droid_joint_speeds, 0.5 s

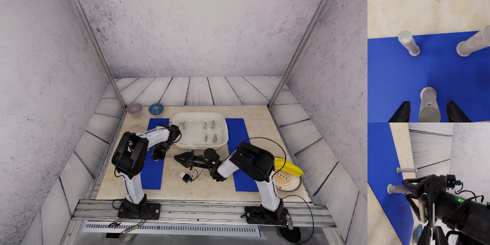R joints 53 120 43 75 -28 -89, 233 131 123, 17 98 -2, 2 2 100, 3. L joints -24 105 68 -65 -28 -114, 283 265 58, 3 50 -86, 100 -6 0, 40. Camera -157 50 862, 65 6 -76, 4 -100 -4

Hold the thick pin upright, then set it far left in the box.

[0.00, 0.00, 0.00, 0.00, 0.00, 0.00, 1.00, 0.00, 0.00, 0.00, 0.00, 0.00, 0.00, 0.64]
